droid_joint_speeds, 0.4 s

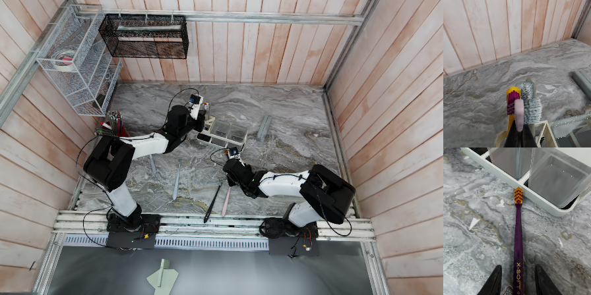R joints 56 80 27 1 25 28, 228 -84 36, 65 24 -72, 35 -94 0, 35. L joints -30 99 52 27 1 -2, 435 52 155, 81 -48 -34, -51 -86 3, 4. Camera -198 -47 961, 50 2 -87, 3 -100 0

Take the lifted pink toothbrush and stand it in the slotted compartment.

[0.00, 0.10, -0.06, 0.16, 0.00, 0.00, 0.63, 0.00, 0.00, 0.01, -0.01, 0.00, 0.00, 1.00]
